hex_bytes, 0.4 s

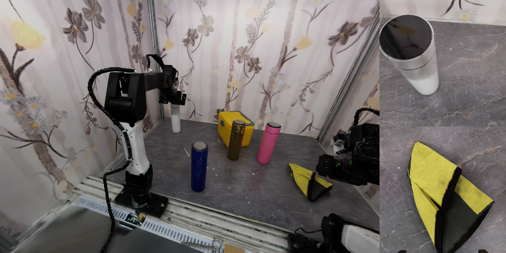R 487 381 368, 28 75 60, 90 0 -43, 50. L -84 280 799, 15 67 72, 98 1 -21, 99. Camera 536, 0 48 88, 100 0 0

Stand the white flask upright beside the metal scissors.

8008008008008008008008427578548467FE7BD03B
